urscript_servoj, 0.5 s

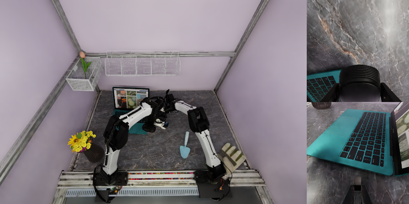R joints 22 149 115 -37 -62 -67, 440 33 33, -18 88 -44, 98 20 -2, 13. L joints -39 117 99 -73 0 65, 299 63 100, -3 2 -100, -97 25 4, 58. Camera -122 51 900, 63 -1 -78, -1 -100 0
servoj([0.3890, 2.5937, 2.0063, -0.6536, -1.0774, -1.1778]) # right
rq_move(220) # right
servoj([-0.6840, 2.0370, 1.7211, -1.2777, -0.0004, 1.1356]) # left
rq_move(92) # left

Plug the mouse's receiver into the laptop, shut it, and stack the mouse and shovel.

servoj([0.3864, 2.6111, 2.0189, -0.6126, -1.0469, -1.1423]) # right
rq_move(255) # right
servoj([-0.3113, 1.9140, 1.4264, -1.0903, -0.0170, 1.5737]) # left
rq_move(204) # left
